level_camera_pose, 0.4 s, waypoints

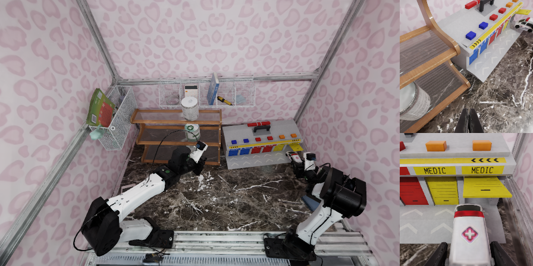R 506 826 502, -9 29 95, 100 0 10, 44. L -13 691 452, 63 49 60, 70 -1 -72, 0. Camera 898, -4 74 67, 100 5 0
R627707376491529595600500510044 L497673363563549560570499428000

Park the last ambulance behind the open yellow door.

R632707378490529595599500511000
